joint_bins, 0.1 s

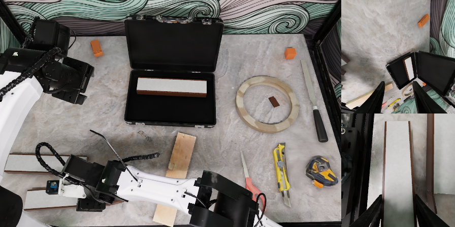R joints 72 136 108 -33 -12 -18, 139 249 36, -5 51 -86, 100 7 -2, 58. L joints -8 98 94 -62 5 -79, 396 231 212, 40 -15 -91, 85 -32 42, 54. Camera -1 7 840, 45 0 -89, 0 -100 0

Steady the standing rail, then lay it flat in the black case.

128 124 126 126 132 125 49 128 128 128 128 128 128 148
